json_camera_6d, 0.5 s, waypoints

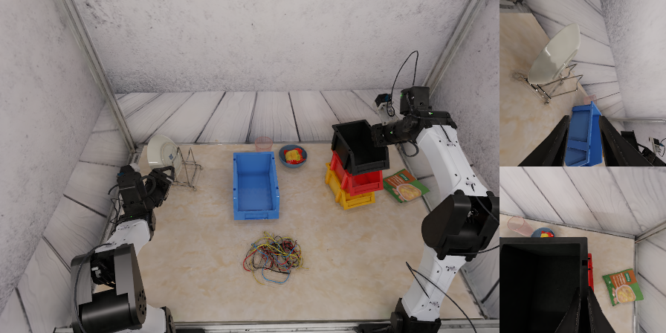R 397 -94 891, -12 3 99, 98 -17 13, 10. L -254 25 878, 21 -52 83, 44 -71 -55, 39. Camera 867, 0 -66 -75
{"right": {"position": [0.397, -0.094, 0.891], "rotation": [-0.170, -0.985, 0.007, 0.978, -0.168, 0.127], "gripper": 0.010}, "left": {"position": [-0.254, 0.025, 0.878], "rotation": [-0.875, -0.477, -0.077, 0.437, -0.712, -0.550], "gripper": 0.039}}

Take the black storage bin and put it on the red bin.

{"right": {"position": [0.391, -0.092, 0.896], "rotation": [-0.173, -0.985, 0.013, 0.973, -0.169, 0.155], "gripper": 0.000}, "left": {"position": [-0.309, 0.006, 0.895], "rotation": [-0.872, -0.490, 0.000, 0.337, -0.601, -0.725], "gripper": 0.040}}
